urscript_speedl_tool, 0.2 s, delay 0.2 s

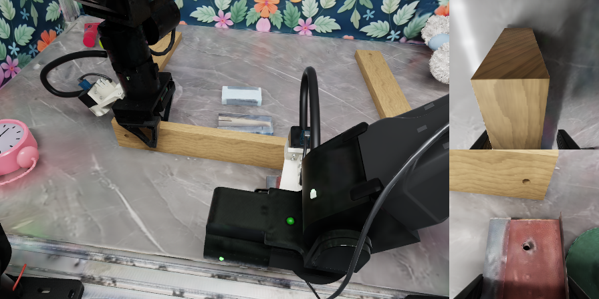R 104 387 249, 9 72 69, 100 -4 -8, 62. L -113 375 398, 12 99 0, 19 -2 98, 56. Camera 419, 2 73 69, 100 -2 0

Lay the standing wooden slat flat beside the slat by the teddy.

speedl(in_tool([0.002, 0.001, 0.001, -0.01, -0.01, 0.00]), a=5) # right
rq_move(195) # right
speedl(in_tool([0.000, 0.002, -0.001, 0.00, 0.00, 0.00]), a=5) # left
rq_move(102) # left
